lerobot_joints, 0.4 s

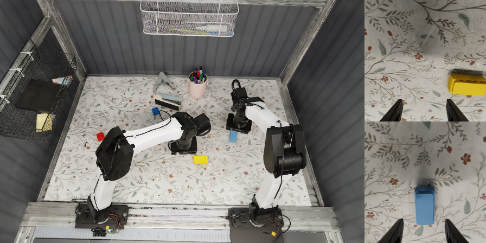R joints 9 105 76 -51 4 23, 368 -252 65, 16 -3 -99, -23 -97 -1, 53. L joints -55 117 97 -68 -5 -58, 244 -10 80, 8 3 -100, 7 -100 -3, 54. Camera -155 -9 940, 54 1 -84, 2 -100 1
{"right_j1.pos": 8.9, "right_j2.pos": 104.8, "right_j3.pos": 75.9, "right_j4.pos": -51.0, "right_j5.pos": 3.9, "right_j6.pos": 22.8, "right_grip.pos": 57, "left_j1.pos": -54.8, "left_j2.pos": 117.1, "left_j3.pos": 96.9, "left_j4.pos": -68.0, "left_j5.pos": -5.3, "left_j6.pos": -58.4, "left_grip.pos": 58}

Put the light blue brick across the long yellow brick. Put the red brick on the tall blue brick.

{"right_j1.pos": 8.9, "right_j2.pos": 104.8, "right_j3.pos": 75.9, "right_j4.pos": -51.0, "right_j5.pos": 3.9, "right_j6.pos": 22.8, "right_grip.pos": 58, "left_j1.pos": -47.8, "left_j2.pos": 105.8, "left_j3.pos": 87.3, "left_j4.pos": -66.1, "left_j5.pos": -8.3, "left_j6.pos": -54.7, "left_grip.pos": 58}
